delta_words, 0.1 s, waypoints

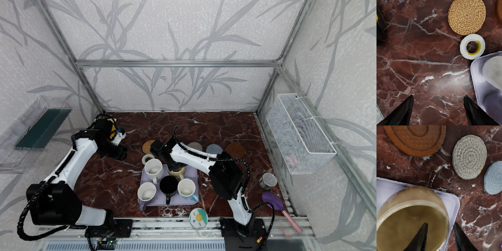R -36 787 394, 22 93 30, 90 -31 29, 38. L -352 732 414, 6 97 24, 97 0 -25, 70. Camera 883, 0 77 64, 100 0 0

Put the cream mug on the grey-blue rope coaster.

R right 2 down 17 away 11 tipnear 1 tipright 1 close 1 L right 0 tipaway 0 close 1
